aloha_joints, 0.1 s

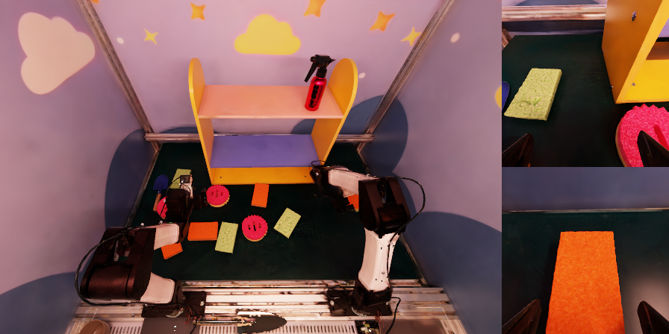R joints 11 123 81 -61 51 106, 363 -377 48, 0 -79 -61, -100 1 -1, 93. L joints -1 89 25 39 -1 1, 394 301 84, 90 0 -43, -1 -100 -2, 98. Camera -54 62 799, 63 -1 -78, -1 -100 1
[-0.013, 1.547, 0.437, 0.673, -0.020, 0.014, 1.00, 0.186, 2.141, 1.417, -1.057, 0.890, 1.849, 0.95]

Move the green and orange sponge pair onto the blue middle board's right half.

[-0.013, 1.547, 0.437, 0.673, -0.020, 0.014, 1.00, 0.136, 2.143, 1.351, -0.918, 0.898, 1.752, 0.95]
